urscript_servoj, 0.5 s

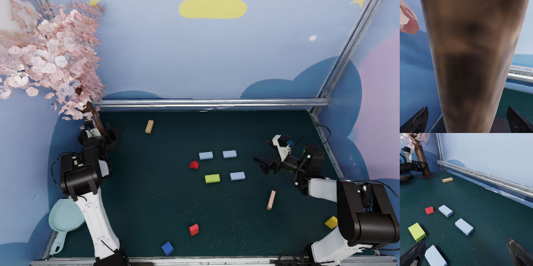R joints -4 91 34 41 -52 -13, 387 -201 149, 65 73 -19, 74 -67 -2, 95. L joints 21 134 66 67 0 0, 554 509 101, 94 35 -1, 35 -94 -1, 96. Camera -112 56 876, 63 -1 -77, -1 -100 0
servoj([-0.0742, 1.5961, 0.6015, 0.7123, -0.8999, -0.2336]) # right
rq_move(1) # right
servoj([0.3608, 2.3324, 1.1540, 1.1756, 0.0005, 0.0035]) # left
rq_move(1) # left

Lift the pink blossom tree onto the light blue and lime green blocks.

servoj([0.3599, 2.3636, 1.2127, 1.1242, -0.0005, 0.0044]) # left
rq_move(0) # left
